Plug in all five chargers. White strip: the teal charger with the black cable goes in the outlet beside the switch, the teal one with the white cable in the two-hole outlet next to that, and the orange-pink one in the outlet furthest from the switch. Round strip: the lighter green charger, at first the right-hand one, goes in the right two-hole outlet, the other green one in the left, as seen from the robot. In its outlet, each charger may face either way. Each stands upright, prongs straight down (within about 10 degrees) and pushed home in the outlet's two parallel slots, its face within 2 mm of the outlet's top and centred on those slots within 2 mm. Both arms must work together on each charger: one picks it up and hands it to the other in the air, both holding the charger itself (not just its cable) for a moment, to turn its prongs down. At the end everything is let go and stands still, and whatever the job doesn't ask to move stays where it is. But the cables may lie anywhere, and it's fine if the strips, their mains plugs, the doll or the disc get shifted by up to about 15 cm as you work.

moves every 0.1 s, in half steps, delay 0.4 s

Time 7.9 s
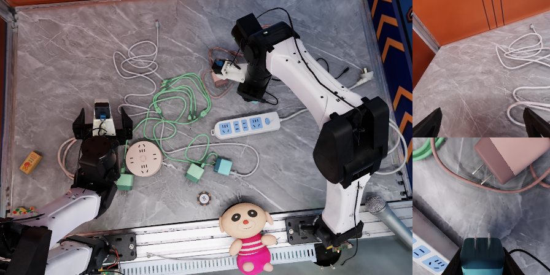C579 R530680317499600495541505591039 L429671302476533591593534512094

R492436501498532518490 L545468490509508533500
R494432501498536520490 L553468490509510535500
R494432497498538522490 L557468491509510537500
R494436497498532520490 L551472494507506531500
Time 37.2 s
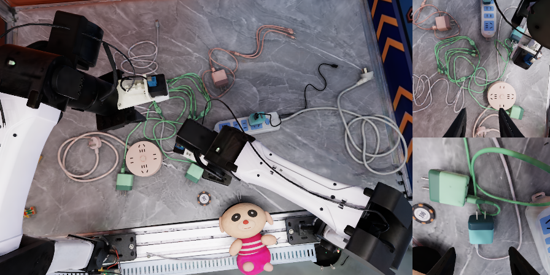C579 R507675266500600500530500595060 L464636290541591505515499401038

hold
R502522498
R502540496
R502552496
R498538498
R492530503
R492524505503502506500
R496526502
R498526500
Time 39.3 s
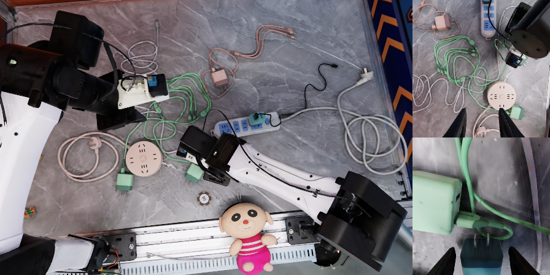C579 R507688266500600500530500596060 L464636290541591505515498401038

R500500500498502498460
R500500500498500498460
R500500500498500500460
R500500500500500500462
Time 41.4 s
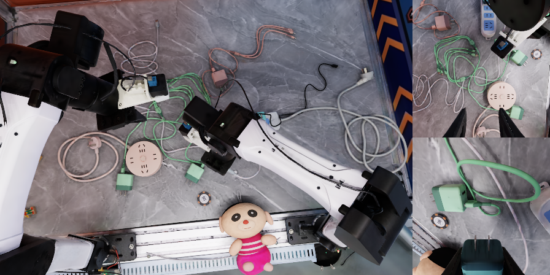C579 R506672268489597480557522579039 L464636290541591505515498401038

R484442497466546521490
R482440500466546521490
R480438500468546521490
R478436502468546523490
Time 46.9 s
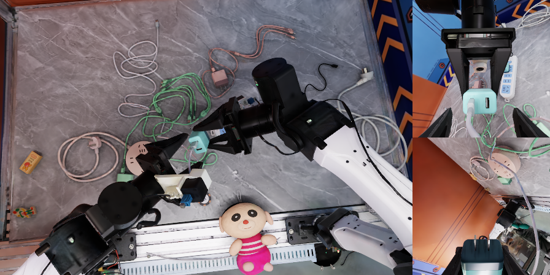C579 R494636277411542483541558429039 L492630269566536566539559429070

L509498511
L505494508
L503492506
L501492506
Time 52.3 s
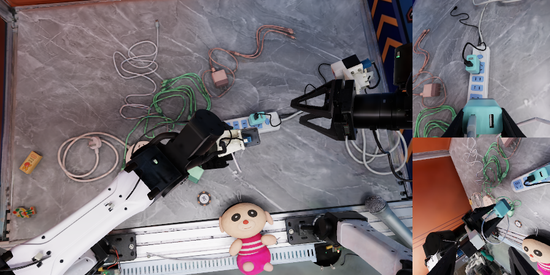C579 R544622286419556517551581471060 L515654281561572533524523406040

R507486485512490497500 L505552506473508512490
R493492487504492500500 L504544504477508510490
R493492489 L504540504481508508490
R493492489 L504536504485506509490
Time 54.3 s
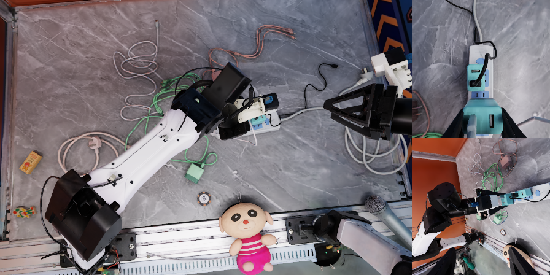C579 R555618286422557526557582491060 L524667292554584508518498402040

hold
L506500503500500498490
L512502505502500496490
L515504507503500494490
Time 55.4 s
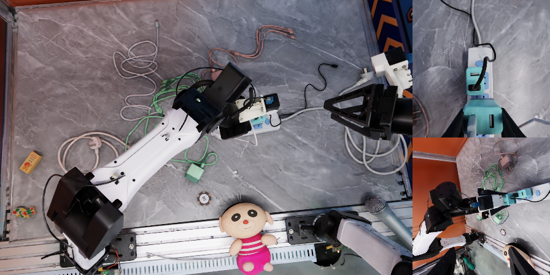C579 R555617286422557527557582491060 L525667293556583508516498401040

L510506503
L510506503
L508506501
L504504500
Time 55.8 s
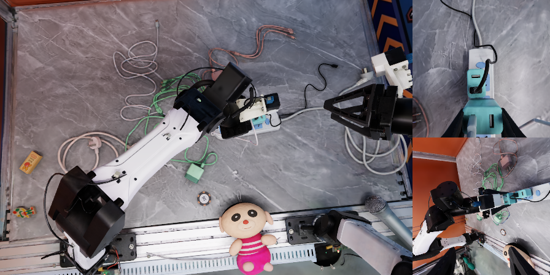C579 R555617286422557527557582491060 L526667293556582508516499401040

hold
hold
hold
hold
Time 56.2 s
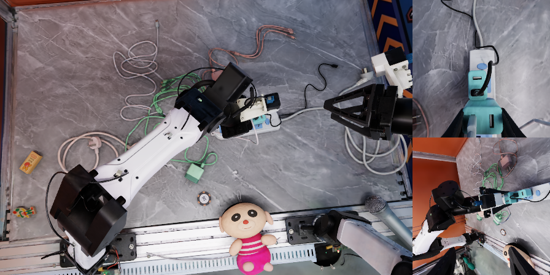C579 R555617286422557527557582491060 L526668294557582509516499401040

L500502498
L502502496
L502502496
L500502496
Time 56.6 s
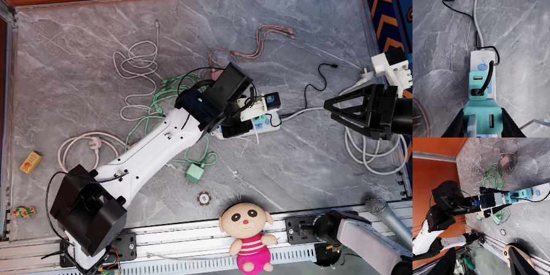C579 R555617286422557527557582491060 L527668294557582509517499401040

L500502496
L500502496
L500502496
L500502496
L500502496
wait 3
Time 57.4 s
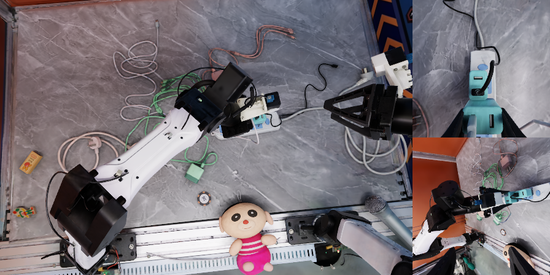C579 R555617286422557527557582491060 L527668294557582509517499402040

hold
hold
hold
L500498498
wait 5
L500508500498500502490
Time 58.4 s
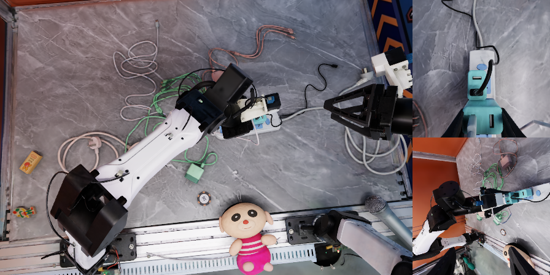C579 R555617286422557527557582491060 L527668293557582509517499401040

L498514498
L498520498496500504490
L498520498
L498524500
L498530500496498506490
L498536500494498505490
L498538500494498505490
L496534500496500506490
L496526502
L496522502
L496522502
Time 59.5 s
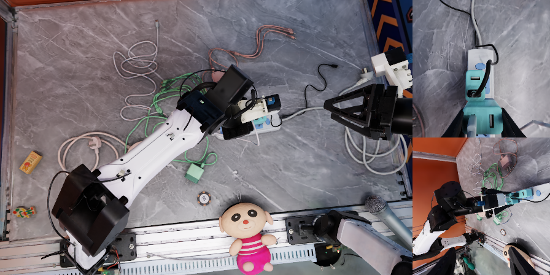C579 R555617286422557527557582491060 L527670293556582508517498401040

L496522502
L496522502
L496522502
L496520502
L498514500
L500506500498500502490
L500494500
L500482500500500500490
L498478504
L495476510504500498490
L495478510
L497480508
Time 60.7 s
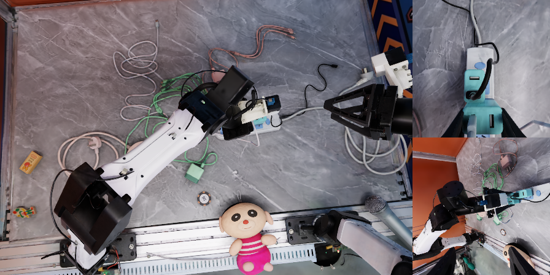C579 R555617286422557527557582491060 L527671293556583507517497401040

L497480506
L497480506
L497480506
L499480506
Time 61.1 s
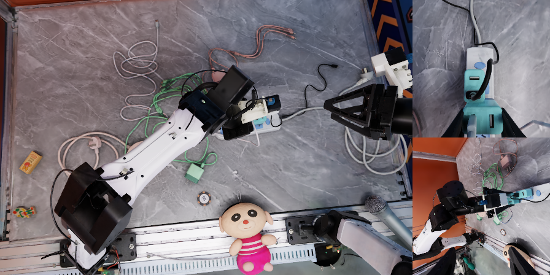C579 R555617286422557527557582491060 L527671293556583507517497401040

L499480506
L499480506
L499482506
L499482506
L499484506
L500486504
L500488504
L500488504
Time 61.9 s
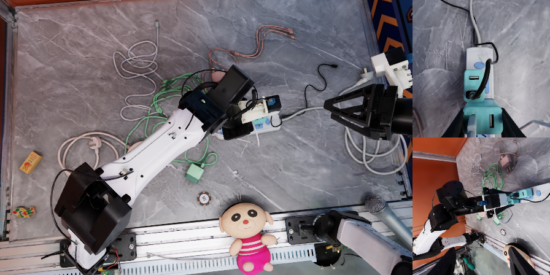C579 R555617286422557527557582491060 L527670293556583507516498401040

L500488502
L500488502
L502490500
L502494500
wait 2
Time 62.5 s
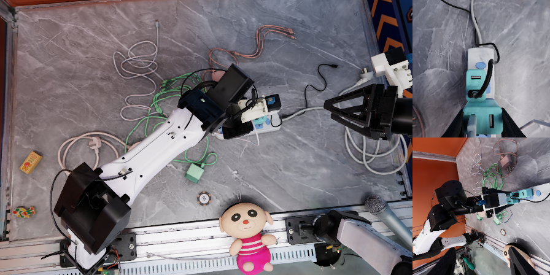C579 R555617286422557527557582491060 L527670293556583508516498401040

hold
L502500500
L502498502
hold
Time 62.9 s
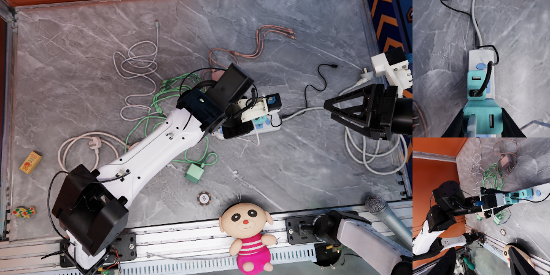C579 R555617286422557527557582491060 L527668293556582508516499401040

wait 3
L500512500498500502490
L500520498496500504490
L500526498496500504490
L500528498496500504490
L500534498494500505490
L498540498494500505490
L498546498491500507490
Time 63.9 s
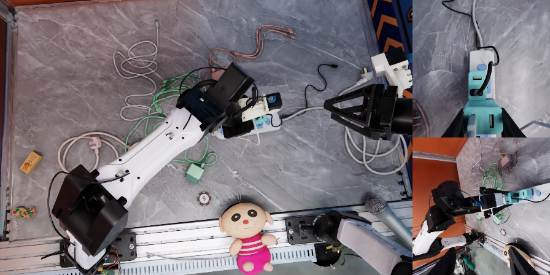C579 R555617286422557527557582491060 L527667293556582509516499401040

L498552496491500507490
L498552496491500507490
L498548496491500507490
L498544496494500505490
L498542498494500505490
L498542496494500505490
L498542496494500505490
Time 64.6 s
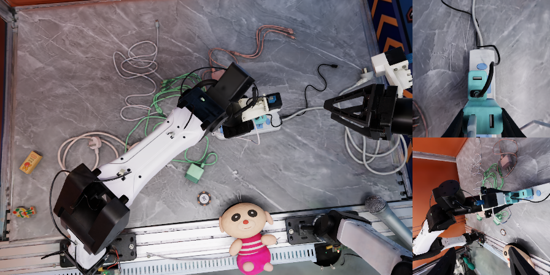C579 R555617286422557527557582491060 L527669293556583508516498401040

L498538496494500505490
L498526496
L498512496
L498508496
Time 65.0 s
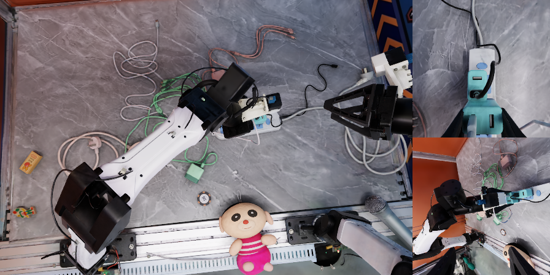C579 R555617286422557527557582491060 L527671294555583507517498401040

L498508496
L498508496
L498506496
L498506496
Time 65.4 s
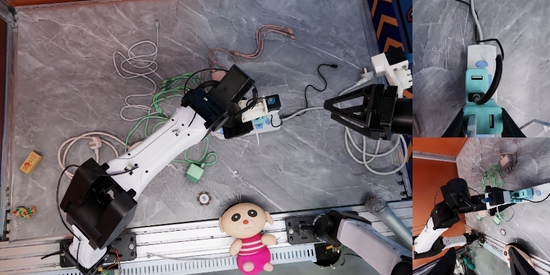C579 R555617286422557527557582491060 L527673293554584506516497401040

L498506496
L498506496
L498506496
L498506498
L496506498
L496506498
L498506498
L498506498
L498506498
L498506498
L498504498
L498504498
L487520491495500508490
L477536482491498513490
L466552475486498519490
L457568468484498525490
L449578464481496529490
L445586459479496532490
L439592457477496534490
L441584459477496532490
L435590458477496536490
L434596454475496538490
L430600452474496540490
L428604450473496540490
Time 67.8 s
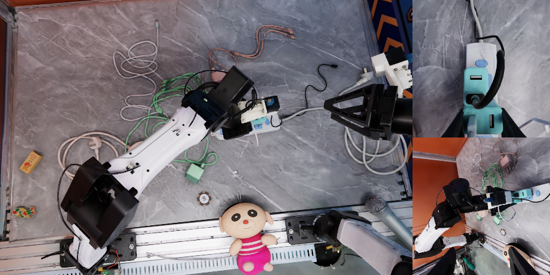C579 R555617286422557527557582491060 L527675293554584506516496401040

L424610447472494542490
L422614445470494544490
L422614445470494544490
L422612447470494544490
L422614445470494544490
L422614445470496544490
L422614445470496544490
L422614445470494544490
L423614443470494544490
L422614445470496544490
L422612445470494544490
L422612445470494544490
L422614445470496544490
L422614445470494544490
L422614445470494544490
L500500500500500500490
hold
L498502498
L494506497
L494504497
L494502497
L494502496498500504514
L494502497498500504510
L494502497498500504509
L500488502
L505470508506500495500
L507466511509500493500
L487426509509500493500
L467384507509500493500
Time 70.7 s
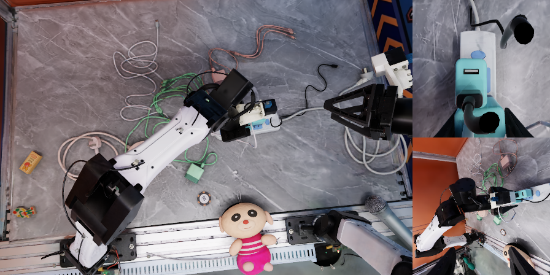C579 R555617286422557527557582491060 L525679292550586502517492402050

L449348508509498493500
L439330513509496493500
L445354511506480497500
L449392504502468500500
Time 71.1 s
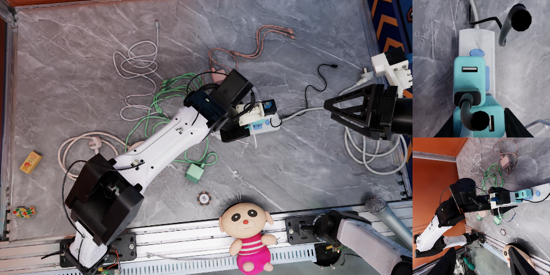C579 R555617286422557527557582491060 L524678291550587501517492402050

L456424502498456504510
L459432511496448504510
L466428527500444502506
L469420537502440498500
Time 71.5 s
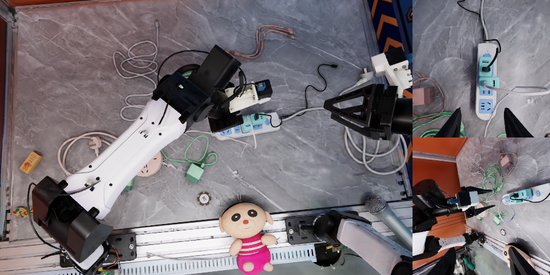C579 R555617286422557527557582491060 L517654295553584510522498402050

L477428552504440498500
L485440561504438498500
L494474570502438500500
L502520574498438504500
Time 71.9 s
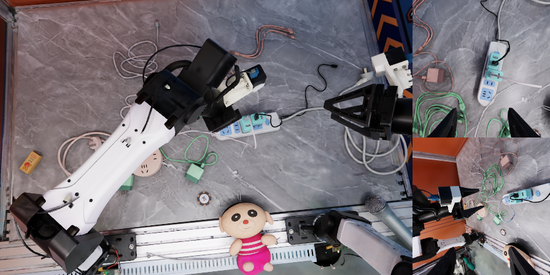C579 R555617286422557527557582491060 L512644298547586522546497411059

L500564566493438507500
L499576562493438507500
L500572550498438504500
L504560549506438501500
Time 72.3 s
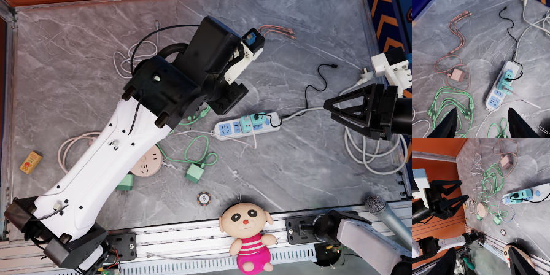C579 R555617286422557527557582491060 L512633308542583538569499427059

L502560546508438499500
L502568544510436499500
L497582540508436499500
L495592534506436501500
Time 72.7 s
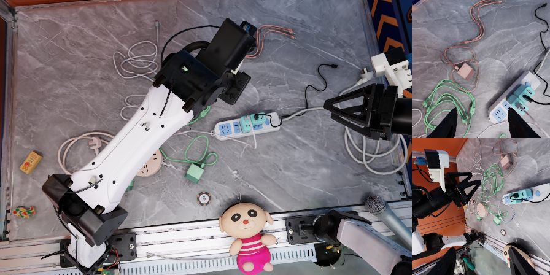C579 R555617286422557527557582491060 L511645314527587542584500446059

L491592529506436501500
L492588527508436501500
L492558521508452501500
L494544522510456501500
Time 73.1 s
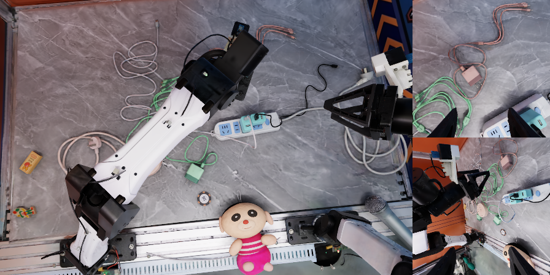C579 R555617286422557527557582491060 L512653318514585550596501471059

L494534520512458499500
L492536517510460501500
L489538509506470504500
L488538505503472506500
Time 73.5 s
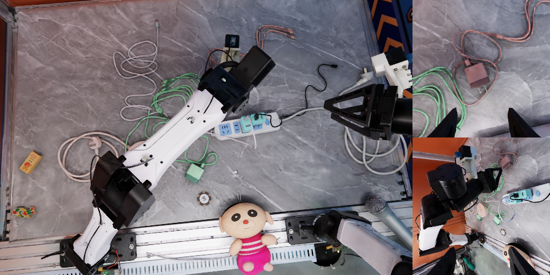C579 R555617286422557527557582491060 L512667320500586551600503496059

L488532503503474506500
L490530503503476506500
L488532501503478506500
L486534501501480508500
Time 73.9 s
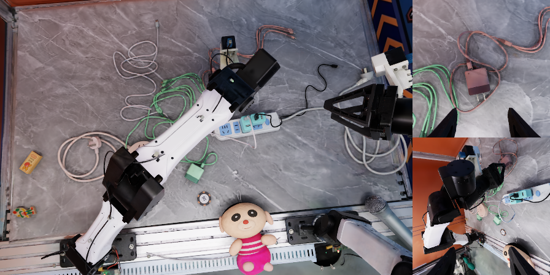C579 R555617286422557527557582491060 L512671322493584553599501512059

L486532501501482508500
L488530503503482508500
L486526499503484508500
L488522499503488508500
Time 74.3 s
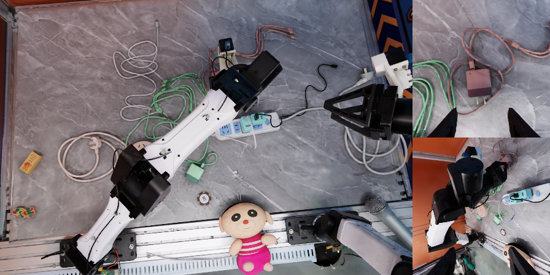C579 R555617286422557527557582491060 L512674323489584553598500521059

L490516497501492508500
L490514499501494508500
L490514499501496508500
L490516499501496508500
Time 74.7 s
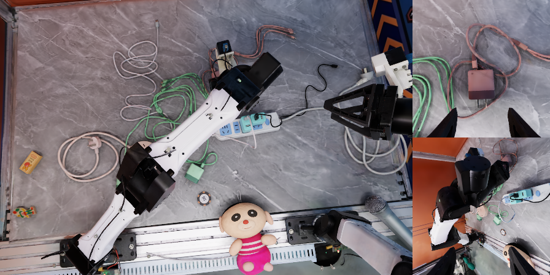C579 R555617286422557527557582491060 L511677323485584552596500527059

L492516499501496508500
L494514497499498506500
L496506500
L498496502
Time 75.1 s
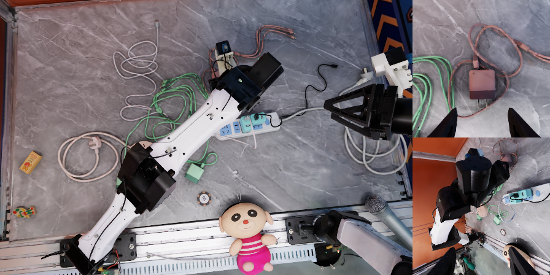C579 R555617286422557527557582491060 L511677323484583553596500529059

L500492502
L500492502
L500492502
L500492502
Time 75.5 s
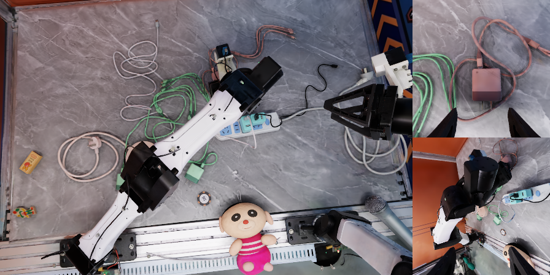C579 R555617286422557527557582491060 L510679323480583552595504530059

L500494502
L502494502
L500494502
L502494500
L502494500
L502494500
L502494500
L502494500
L502494500
L502494500
L502494500
L502494500
L501504514502500496500
L500512526
L503518530503500494500
L499526530
L496544526
L492558519496500502500
L495562516
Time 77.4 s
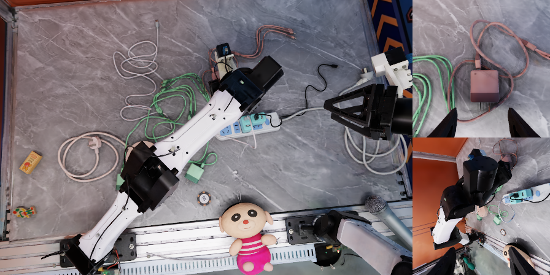C579 R555617286422557527557582491060 L511678324482582553595502530059

L497564514494502501500
L493568511494502503500
L491570509492502503500
L490568505492502505500
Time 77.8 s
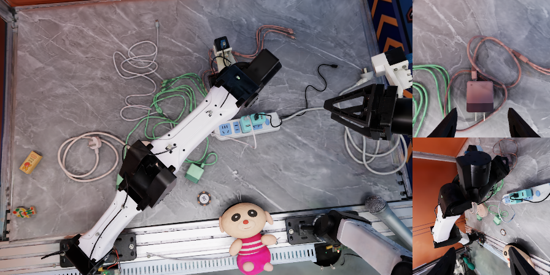C579 R555617286422557527557582491060 L511677328484581556595498531059

L492562503492502505500
L492560499491502507500
L492558497491502507500
L492560497491502507500
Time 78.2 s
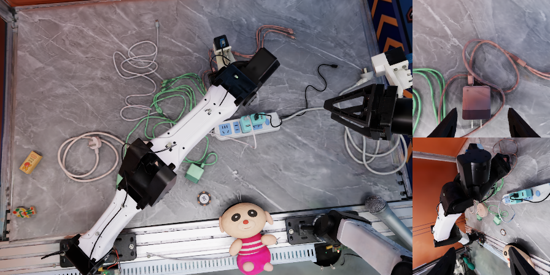C579 R555617286422557527557582491060 L511678330486581557595495531059

L492558497491502507500
L490554497491500507500
L492536497494500503500
L496512500
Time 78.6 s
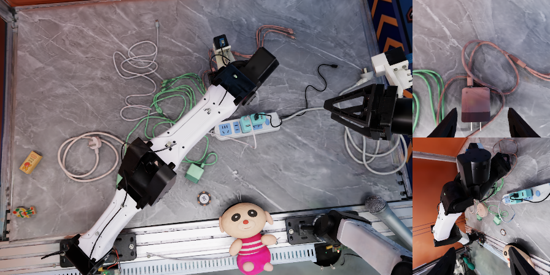C579 R555617286422557527557582491060 L511679330486581557595495530059

L500494502
L504486504
L504486502
L502486502
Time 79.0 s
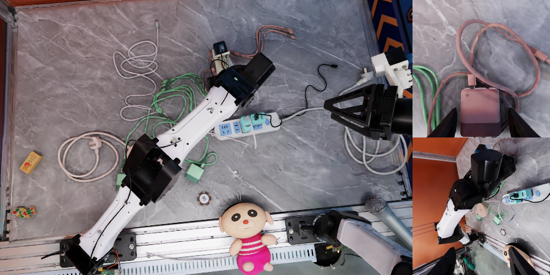C579 R555617286422557527557582491060 L510687329483583554595500530059

L502486502
L502486502
L502488500
L502488500
L502488500
L502488500
L502488500
L502488500
L502490500
L500490500
L500492500
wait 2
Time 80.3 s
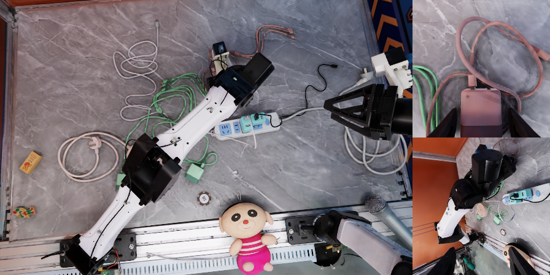C579 R555617286422557527557582491060 L510687330484583554595499530059

L498508498
L498508498498500502460
L500506500498500502460
L500504500500500502460
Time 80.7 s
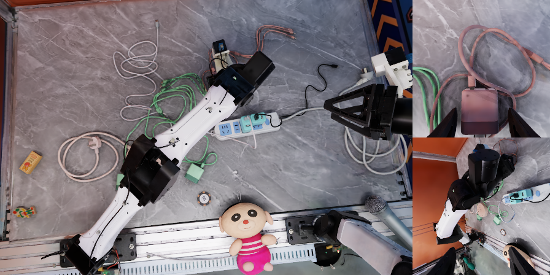C579 R555617286422557527557582491060 L510685330484582555595498530059

L500504500500500502461
L500506500500500502461
L500506500500500502461
L498476496
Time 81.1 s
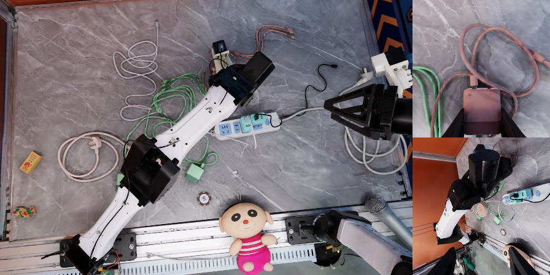C579 R555617286422557527557582491060 L510685330484582554595499530039

L499446492
L497422488
L495432488508512505490
L489454485515524511490
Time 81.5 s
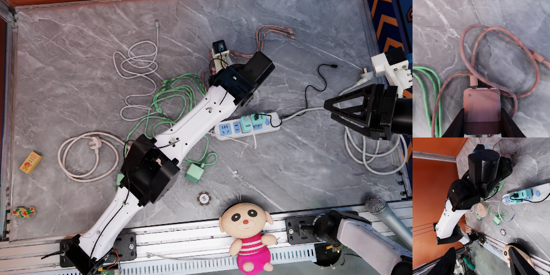C579 R555617286422557527557582491060 L510685330484583554595499530039

L487466487523534516490
L505450506537540509490
L520436520546542504490
L526432524548544504490
